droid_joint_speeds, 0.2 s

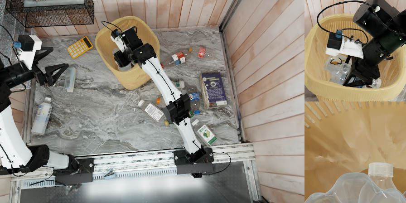R joints 29 135 143 -60 -15 -2, 494 16 211, 39 51 -77, 63 -75 -18, 58. L joints 1 98 140 -78 49 25, 350 187 488, 56 -73 -39, -78 -62 5, 80. Camera 21 -95 1075, 26 -2 -97, -8 -100 0

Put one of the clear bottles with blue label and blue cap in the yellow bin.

[0.01, 0.02, -0.05, 0.01, -0.01, 0.00, 0.61, 0.00, 0.00, 0.00, 0.00, 0.00, 0.00, 0.15]
